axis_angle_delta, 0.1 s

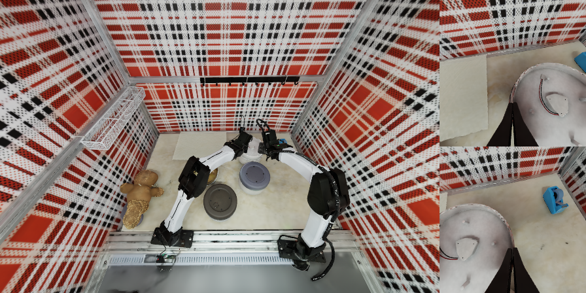R 501 -178 138, 67 -11 -74, -15 -99 0, 4. L 524 -18 137, 77 -12 -63, -15 -99 1, 3. Camera -49 62 796, 64 6 -77, 8 -100 -1

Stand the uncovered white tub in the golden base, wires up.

right position: 0.3 0.2 0.0; rotation: 0.40 -0.78 0.48 0.7; gripper: 0.0
left position: 0.1 0.0 0.0; rotation: -0.96 0.17 0.21 0.4; gripper: 0.0
